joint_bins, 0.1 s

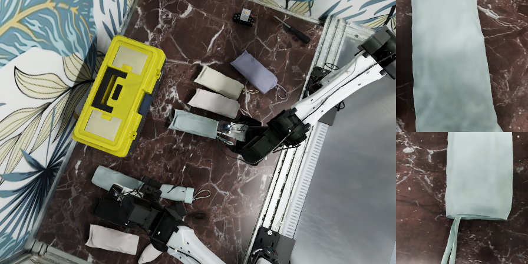R joints 59 90 55 -32 25 46, 239 -45 87, 54 9 -84, 14 -99 -2, 75. L joints -9 106 69 -17 -2 -1, 464 240 75, 58 -5 -81, -11 -99 -2, 93. Camera 312 72 909, 4 -11 -99, -94 -35 0

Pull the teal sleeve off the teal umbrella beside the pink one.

128 128 128 128 128 129 205 128 128 128 128 128 128 255
